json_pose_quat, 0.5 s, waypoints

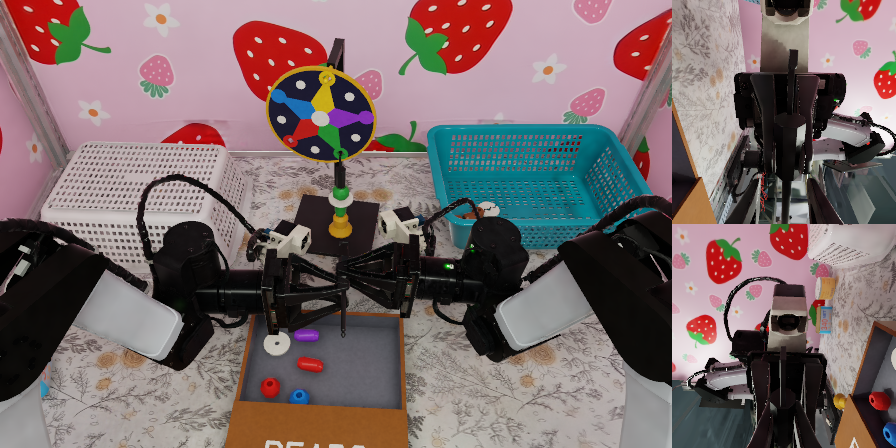R 310 -11 171, 8 100 3, 1 3 -100, 14. L 275 3 170, -2 -100 0, 1 0 100, 34. Camera -119 0 714, 69 1 -73, 1 -100 0
{"right": {"position": [0.310, -0.011, 0.171], "rotation": [0.717, -0.696, 0.023, -0.032], "gripper": 0.014}, "left": {"position": [0.275, 0.003, 0.170], "rotation": [0.707, 0.708, -0.004, -0.009], "gripper": 0.034}}

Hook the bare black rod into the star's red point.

{"right": {"gripper": 0.000}, "left": {"position": [0.268, 0.050, 0.161], "rotation": [0.655, 0.755, 0.037, 0.027], "gripper": 0.035}}
